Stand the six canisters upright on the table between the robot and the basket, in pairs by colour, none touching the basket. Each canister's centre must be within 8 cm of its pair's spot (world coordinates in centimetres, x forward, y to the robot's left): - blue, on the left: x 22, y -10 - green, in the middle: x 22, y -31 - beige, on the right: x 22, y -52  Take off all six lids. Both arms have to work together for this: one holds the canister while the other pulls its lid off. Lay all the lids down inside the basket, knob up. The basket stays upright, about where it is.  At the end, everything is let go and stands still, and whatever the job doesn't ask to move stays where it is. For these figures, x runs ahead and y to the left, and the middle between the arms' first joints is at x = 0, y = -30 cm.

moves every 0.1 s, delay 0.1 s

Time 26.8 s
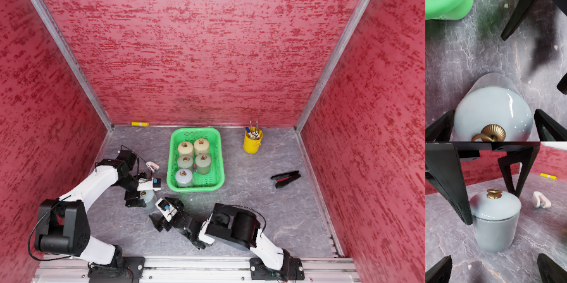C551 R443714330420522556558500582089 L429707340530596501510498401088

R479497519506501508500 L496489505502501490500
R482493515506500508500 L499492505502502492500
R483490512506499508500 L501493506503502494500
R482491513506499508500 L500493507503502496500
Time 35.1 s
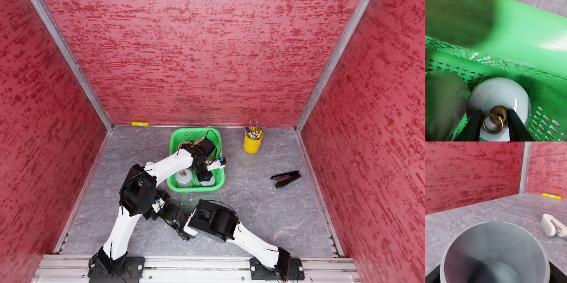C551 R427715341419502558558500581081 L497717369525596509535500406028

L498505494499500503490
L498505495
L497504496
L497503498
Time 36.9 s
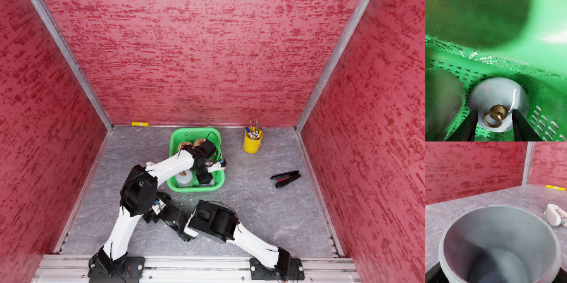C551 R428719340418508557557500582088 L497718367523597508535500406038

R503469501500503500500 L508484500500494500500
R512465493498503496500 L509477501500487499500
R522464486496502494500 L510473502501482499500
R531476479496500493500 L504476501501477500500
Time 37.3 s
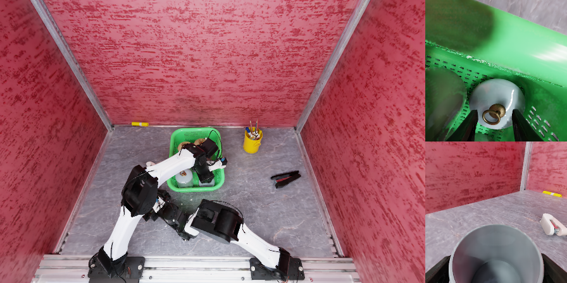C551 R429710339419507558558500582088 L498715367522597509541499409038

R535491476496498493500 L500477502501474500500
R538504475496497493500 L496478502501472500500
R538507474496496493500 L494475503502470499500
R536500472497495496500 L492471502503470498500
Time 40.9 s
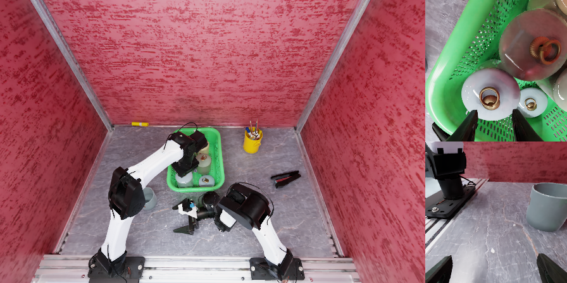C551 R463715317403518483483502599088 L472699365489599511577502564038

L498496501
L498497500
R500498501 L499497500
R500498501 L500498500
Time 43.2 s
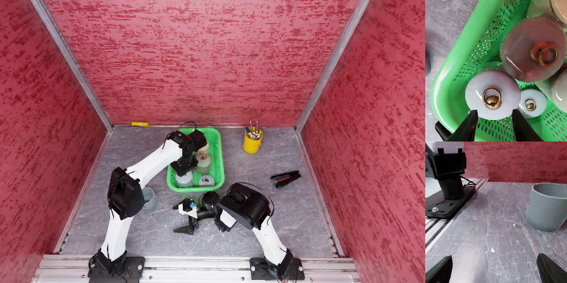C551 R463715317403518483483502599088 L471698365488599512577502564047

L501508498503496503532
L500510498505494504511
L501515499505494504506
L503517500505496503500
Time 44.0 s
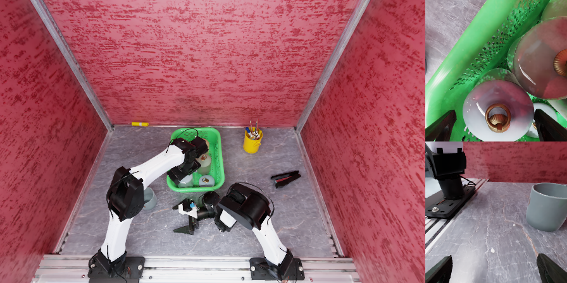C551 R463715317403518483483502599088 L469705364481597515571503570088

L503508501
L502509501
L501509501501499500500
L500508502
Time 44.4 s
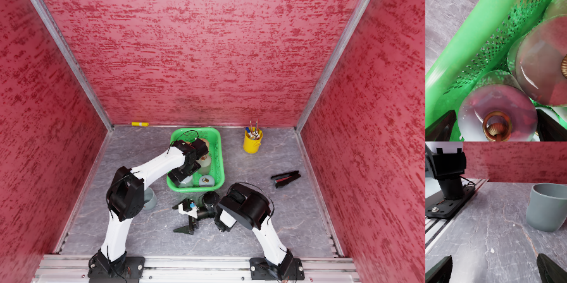C551 R463715317403518483483502599088 L469708365481597516571502570088

L501506501
L501504500
L502503500
L501503499
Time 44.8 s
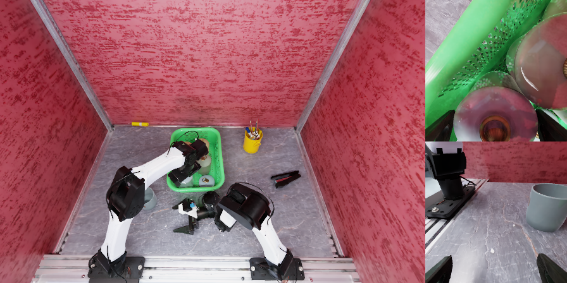C551 R463715317403518483483502599088 L469709365482597517571501570088

L501503499
L501503499
L500503499
L500503499
L500502499
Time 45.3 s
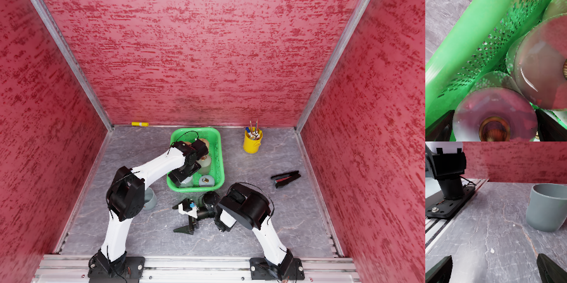C551 R463715317403518483483502599088 L469709365481597517571501571088

hold
hold
L500501500500500501460
L500501500500500500460
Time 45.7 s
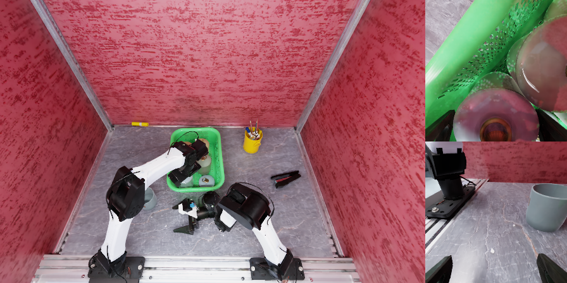C551 R463715317403518483483502599088 L469709365481597517570501571084

L500501499499500501460
L500501499499500501460
L500501500499500501460
L504494498499501500490
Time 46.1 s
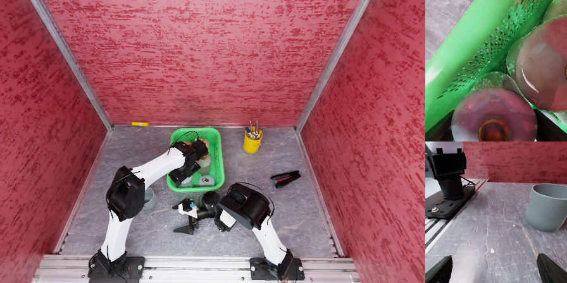C551 R463715317403517483483502599088 L469709365481597517570501571081

L508487496498501499490
L508473495498508499490
L508461496499514498490
L504455495499520499490
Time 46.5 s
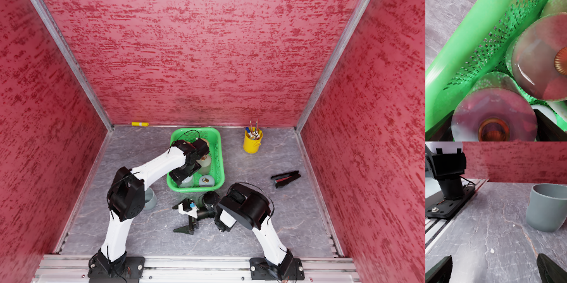C551 R463715317403517483483502599088 L470706364481597517572502569081

L500448494500525500490
L498442494501528499490
L498435494503530498490
L498434494504531497490
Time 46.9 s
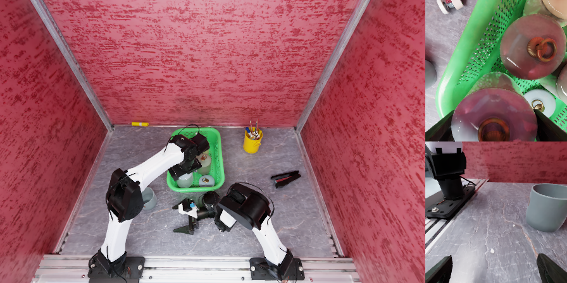C551 R463715317403517483483502599088 L470696364482597518584505553081

L497438493504531498490
L494446488504531498490
L493453485504531498490
L490460479504531497490
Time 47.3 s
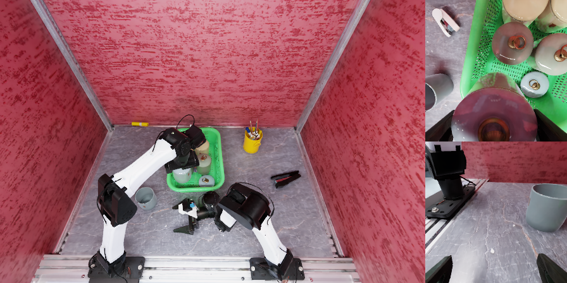C551 R463715317403517483483502599088 L469682362488596524596504528081

L489467474504531497490
L487476469503531497490
L489481469504530495490
L490485470504529494490
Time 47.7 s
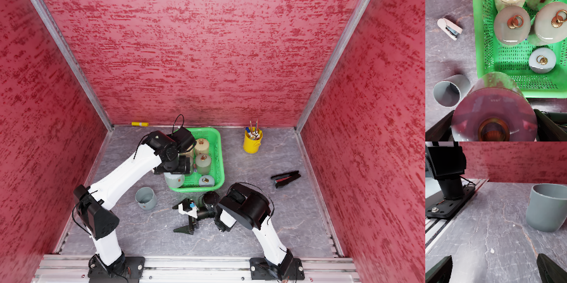C551 R463715317403517483483502599088 L463675351493597525600506501081

L491488471505528493490
L491492473505527493490
L491497473505526493490
L492503475505524493490
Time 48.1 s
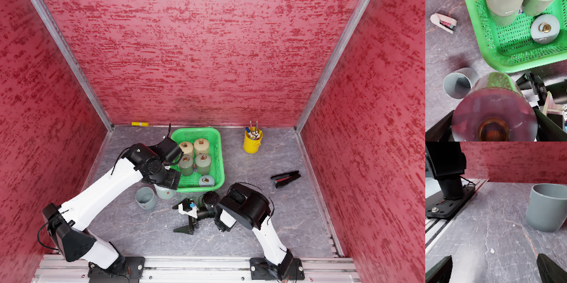C551 R463715317403517483483502599088 L456675339500597524597506477081

L494508478505523492490
L496514482505521492490
L498518486505519492490
L501522490506516492490
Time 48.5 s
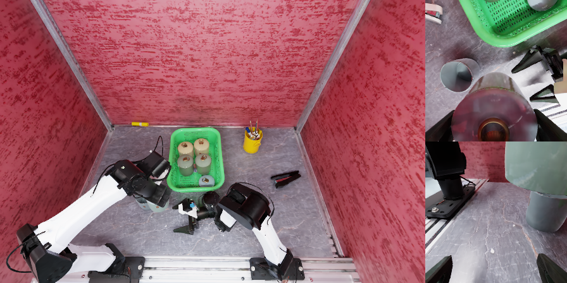C551 R463715317403517483483502599088 L449681328505598521591504458081

L503524493506515491490
L505526496507513491490
L506526498507512491490
L507526499507511491490
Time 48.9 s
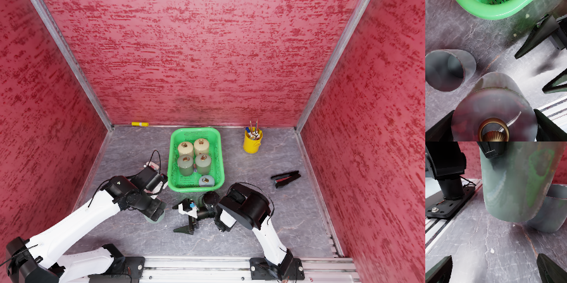C551 R463715317403517483483502599088 L445693321507598519585504448081

L508524501507510490490
L510514505507508490490
L511510507507507490490
L512508508507507491490
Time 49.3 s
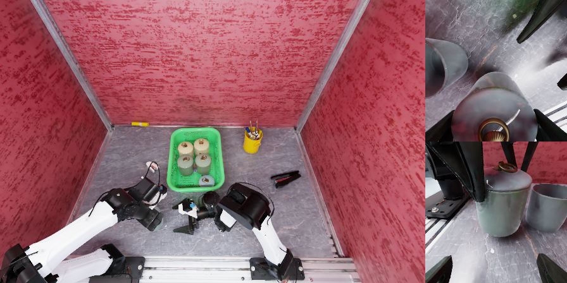C551 R463715317403517483483502599088 L442703317509598519581503442081

L511509506506506491490
L510508505505506492490
L511502507505505492490
L512500508504504492490
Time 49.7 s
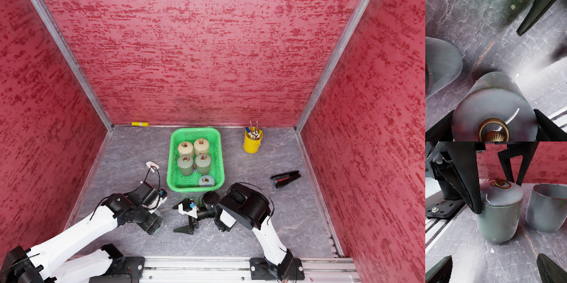C551 R463715317403517483483502599088 L441708315510598519579503439081

L511499508504503493490
L510501506503503494490
L509502504502503494490
L509503504502503495490
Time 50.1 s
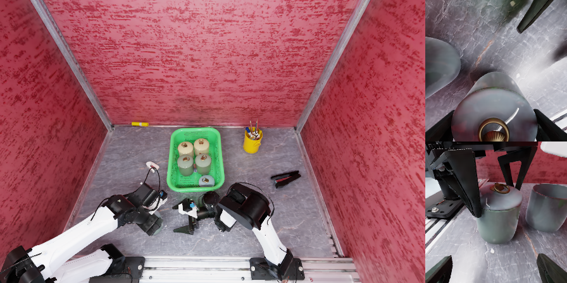C551 R463715317403517483483502599088 L441710315510598518579503438081

L509502504502503495490
L509502504501503495490
L508502503501503495490
L508502503501503495490
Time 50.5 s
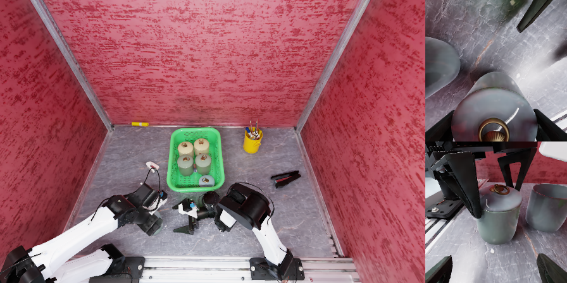C551 R463715317403517483483502599088 L441710315511598518578503438081

L508502503501503495490
L508502503501503495490
L508502503501502495490
L507502503501502495490
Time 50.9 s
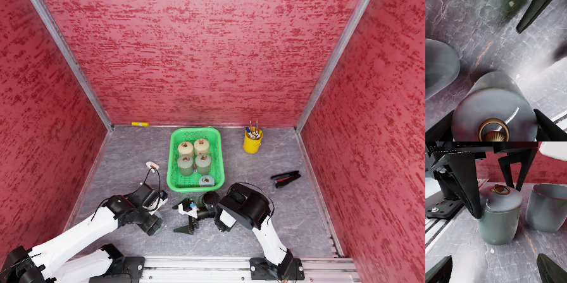C551 R463715317403517483483502599088 L441710315512597519578503437081

L506501501500501497490
L504501500
L502501499
L502501499
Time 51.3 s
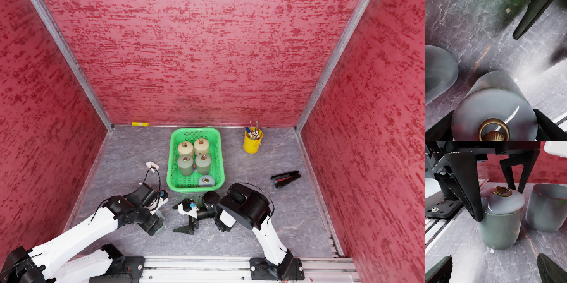C551 R463715317403517483483502599088 L443710316515597520577501437081

L502501499499501499514
L502501499499501499508
L502501499499501499508
hold
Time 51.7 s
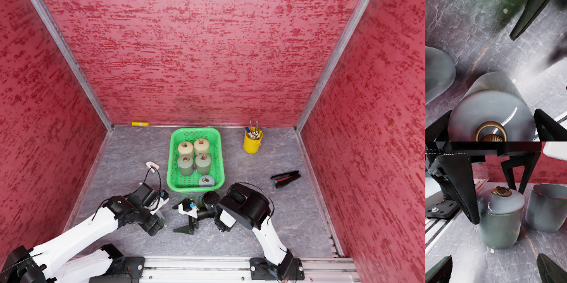C551 R463715317403517483483502599088 L443711316516597519577500436087

L498498500
L498498500
R491501496500499503500 L498491500
R482502493499498506500 L498484500
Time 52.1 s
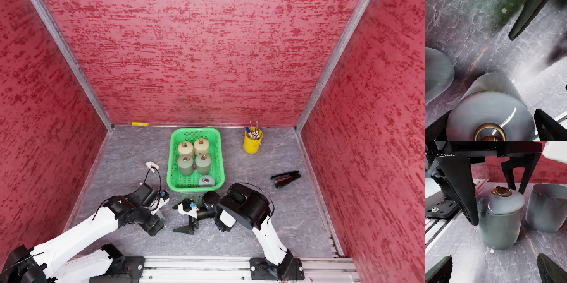C551 R462715317403517483483502599088 L444711316516597519577500436088

R470506493498498508500 L499477501502502500500
R467513492496499508500 L499474503503505498500
R476512495495500505500 L499478503503505498500
R481508496496502503500 L498486502503506498500
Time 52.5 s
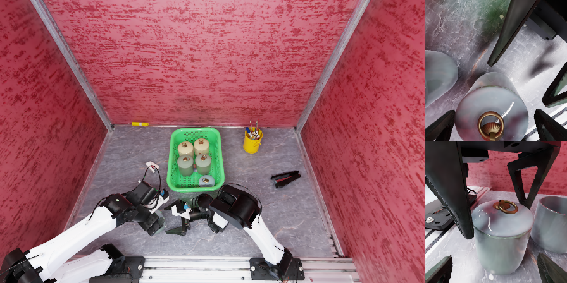C551 R453715315402509480480499598088 L444707316518597519575500434088

R483506497497502501500 L499491501503507498500
R482508497 L499493501503507498500
R484513496497501498500 L499494502503507498500
R490517497496501496500 L499496501503506498500
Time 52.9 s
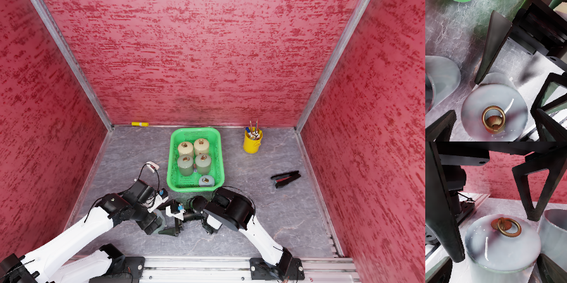C551 R447712314402503481481497598088 L443705316521596520570500429088

R492519498495501495500 L499497501503504498500
R492521498495501494500 L500497501503504498500
R492522498495501494500 L500498501502503498500
R492522498495501494500 L500499502502503499500
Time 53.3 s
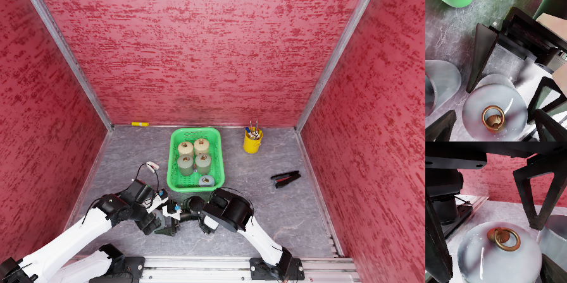C551 R444711314402502482481497598088 L443704316523595520567500426088

R492523499495501494500 L499499502502503499500
R495523499495501494500 L500499502
R498522499496501493500
R501522498496501493500
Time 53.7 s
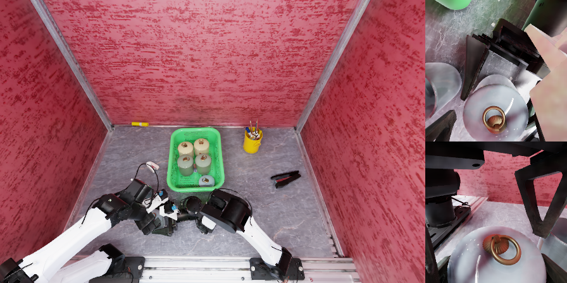C551 R441712315402502482482497598088 L443704317524595520565500424088

R501521498496500494500
R501519498496500495500
R501518497497500495500
R501517497497500495500
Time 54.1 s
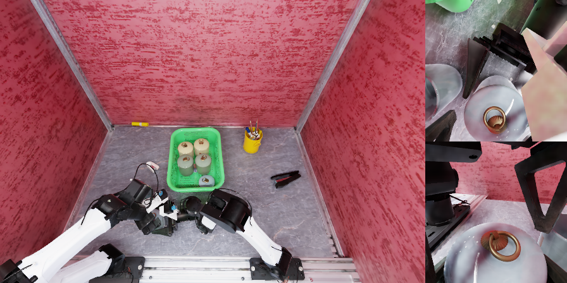C551 R441713315402504482482499598088 L443704317525595521564500424088

R501512498498500497500
R501507499
R501503500
hold
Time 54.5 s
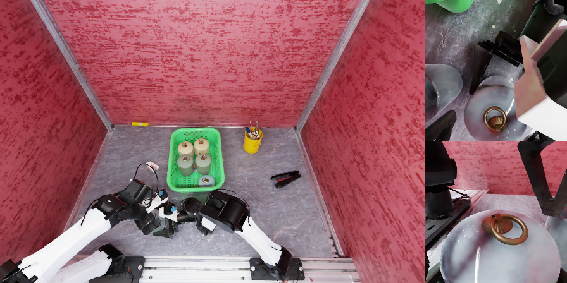C551 R441717314402507482482501598088 L443704317525594521564500424088

hold
hold
R500499500500500500460 L499500500500500500460
R500499500500500500460 L499500500500500500460
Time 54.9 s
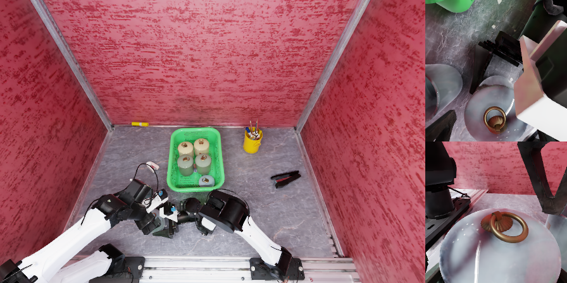C551 R441717314402507483483501599084 L443704317525594521565500424079

R500499499500499500460 L500500500500500500460
R500499500500500500460 L500500499500500500466
R500499500500500500460 L499500500500500500476
L497502500500499502491
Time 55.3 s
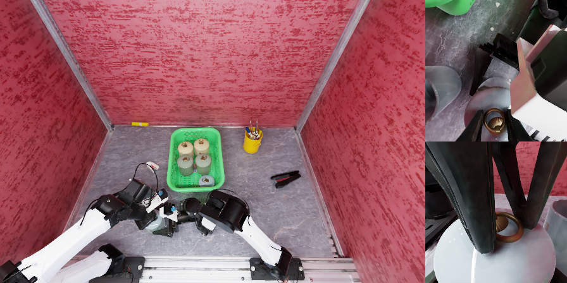C551 R441717314402507483483501599081 L444704317527594521564499423025

L497502500500499502491
L497502500500499502491
L497495498
L497488496499500502490
L492476500500501501490
L488464505502502499490
L482462518505504495490
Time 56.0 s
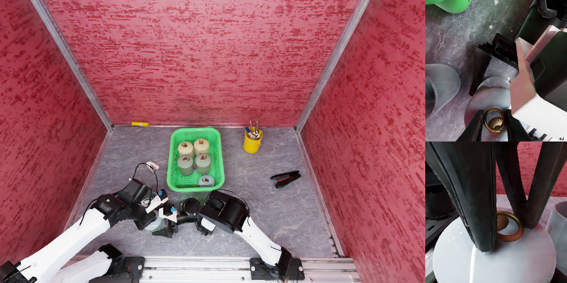C551 R440717313402506482483501598081 L443702316527594519564497423024

R504504501 L478466530509506494490
R502499501 L489477533507509493490
R502499501 L505482534505513492490
R502499501 L522481538505512492490
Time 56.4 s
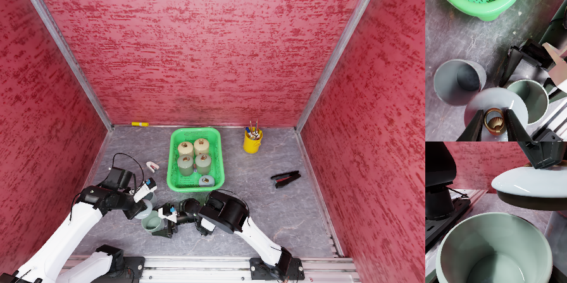C551 R441717313402507483483502598081 L434695325528593525566500425024

R502499501 L531478541506510492490
L537476542506506493490
L542477540506505494490
L544479537504502495490
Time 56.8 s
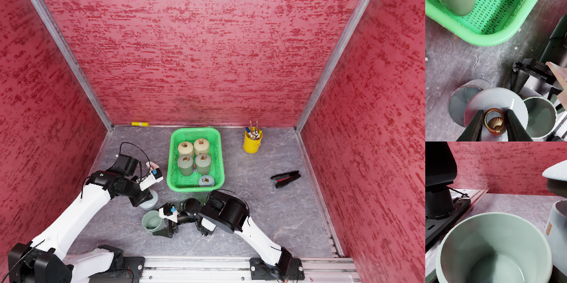C551 R441717314402507483483501598081 L440692336532592522559499419024

L542481536503500496490
L541482536502498497490
L540484536502498498490
L541485535501498500490
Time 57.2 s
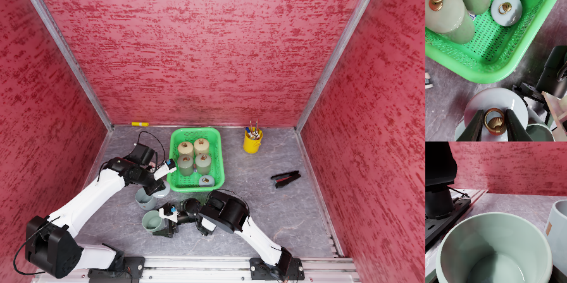C551 R441717314402507483483501598081 L452690345533592522556499417024

L541486533500498501490
L541488531498498502490
L539492527497498503490
L537498525496499504490
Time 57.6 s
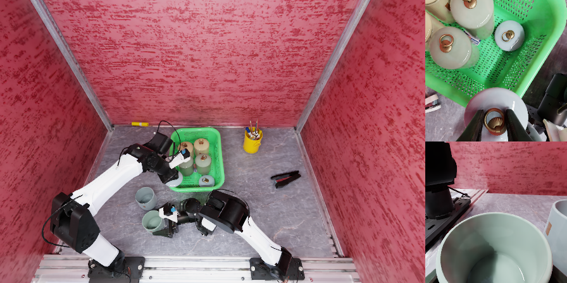C551 R441717314402507483483502598081 L465687356531593522556501417024

L536503522495500505490
L531513519494503506490
L528521515494505506490
L519532508495507505490
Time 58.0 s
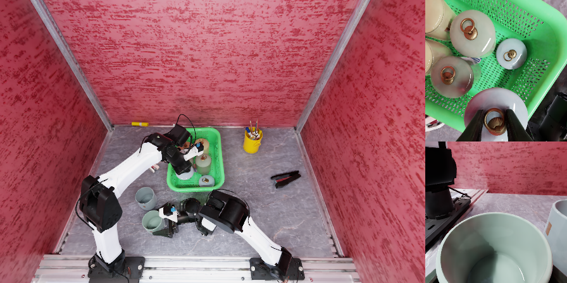C551 R441717314402507483483502598081 L476689364526595518554501416024

L513537503496509504490
L508540501497511503490
L507541502498512503490
L507533502499510502490
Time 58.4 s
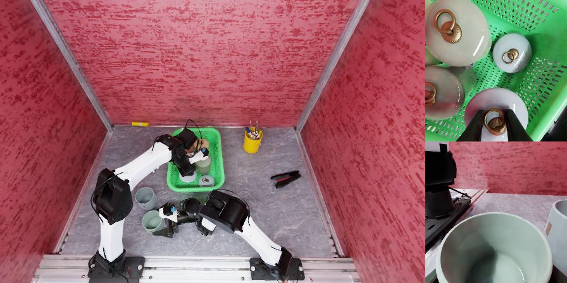C551 R441717314402507483483502598081 L478700365521597511548500412024

L507530503499509502490
L507525503500507501490
L507524503500507501490
L506525502499506501490
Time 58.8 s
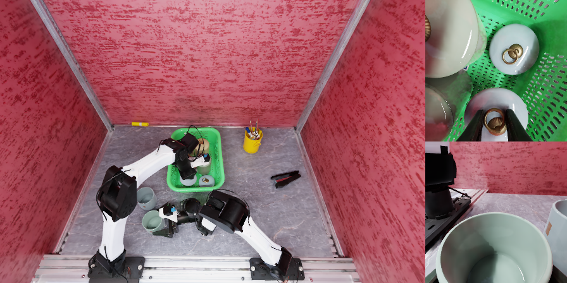C551 R441717314402507483483502598081 L478708366519598508542500409024

L507520501499505501490
L507517501499504501490
L506515500499504501490
L506515499499504501490
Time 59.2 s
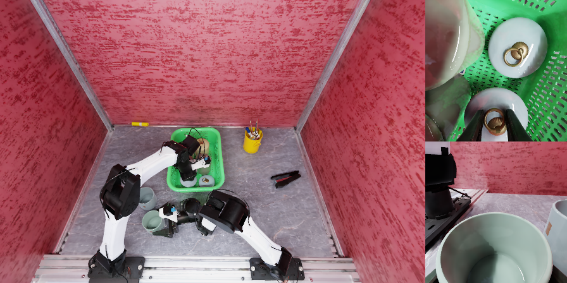C551 R441717314402507483483502598081 L478713366517598508539500408024

L506516499498503501490
L506517498498503502490
L506517498498503502490
L506513498498503501490
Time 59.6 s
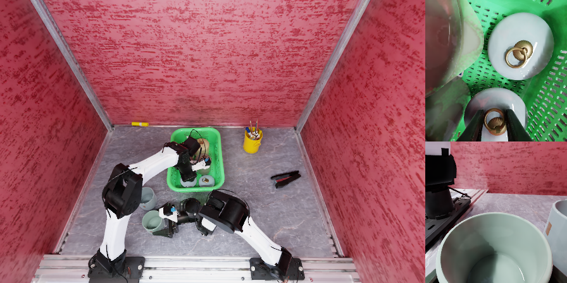C551 R441717314402507483483502598081 L477716366515599507538501407024

L506510498499503500490
L506507498
L505507498
L505506498
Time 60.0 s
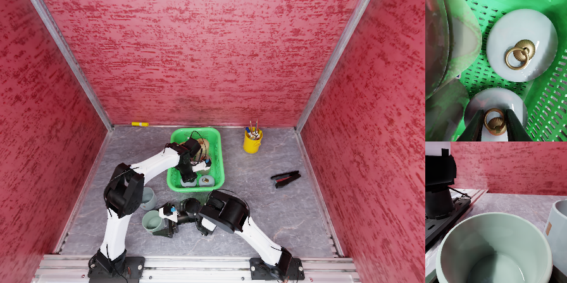C551 R441717314402507483483502598081 L477717367515599507536501407024

L505506498
L505506498
L505505498
L504502499
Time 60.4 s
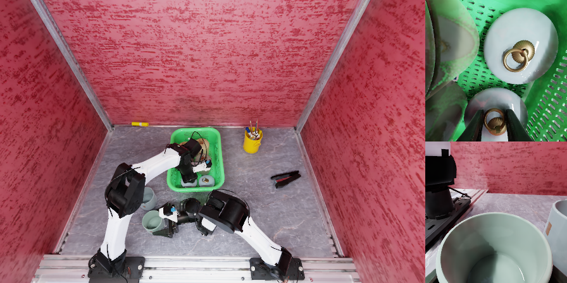C551 R441717314402507483483502598081 L478719366514599506535501406024

L503499500
L502497501
L502497501
L501497501
L501497501
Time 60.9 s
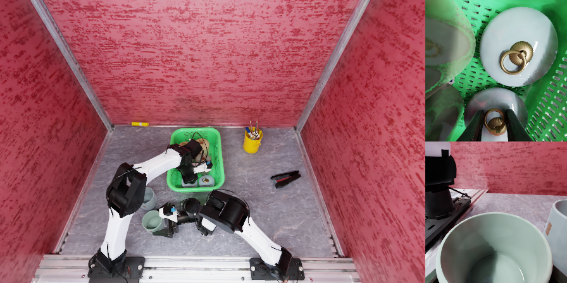C551 R441717314402507483483502598081 L479719366514599505535500406024

L501498501
L501498501
L500498502
L500498502
L500498502
L500498501
hold
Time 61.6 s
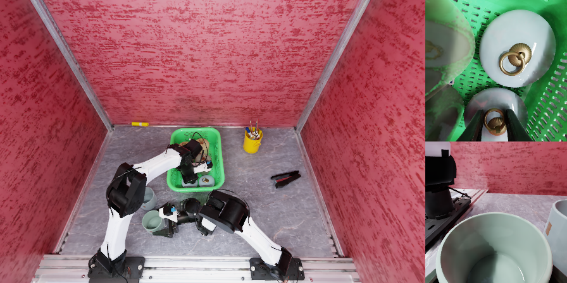C551 R441717314402507483483502598081 L479719366515599505535500406024

hold
hold
R499500500500500501514 L500499500500500500514
R499500500500500501508 L500499500500500500514
R499500500500499501508 L500499500500500500511
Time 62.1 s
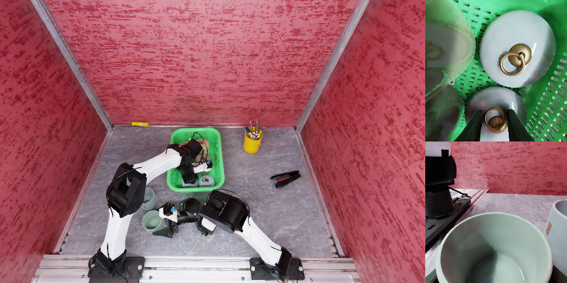C551 R441717314402507483483502598084 L479719366515599505535500406032

hold
hold
R501502499
R510502501499501499500 L503493499
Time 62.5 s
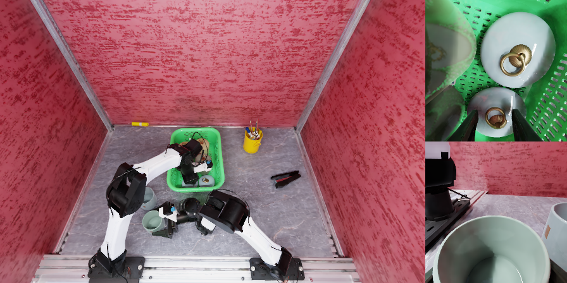C551 R441716314402507483483501598088 L479719366515599506535500406037

R519502502500501497500 L506487499500499500500
R532501503500503496500 L509474495499498501500
R539495504501503496500 L512467489498498502500
R541489503502503498500 L509465492498498501500
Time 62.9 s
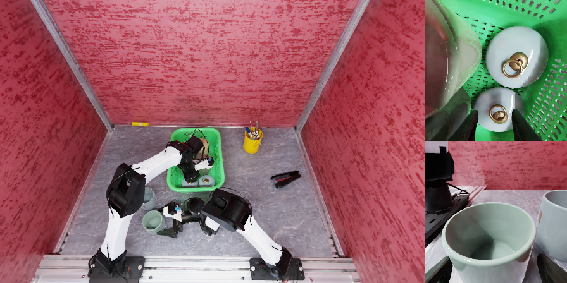C551 R447718315402510486486504599088 L482713367517598507535501406037

R541487502503503499500 L504467499498498499500
R541488500503502499500 L500474511499496496500
R542490498503502499500 L501478519499495493500
R541489498503502499500 L502487526499493491500
